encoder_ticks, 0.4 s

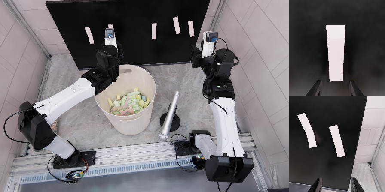R joints -9 51 55 -10 -15 -1, 331 -312 379, 99 11 -9, 11 -99 -1, 41. L joints -44 91 79 6 -46 1, 413 52 365, 100 0 -8, -1 -99 -11, 39. Camera -181 -44 881, 51 -3 -86, -10 -99 -2
1949,2624,2679,1939,1875,2042,41,1544,3087,2948,2116,1530,2063,39

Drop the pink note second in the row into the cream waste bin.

1949,2624,2679,1939,1875,2042,40,1552,3091,2960,2135,1548,2077,40
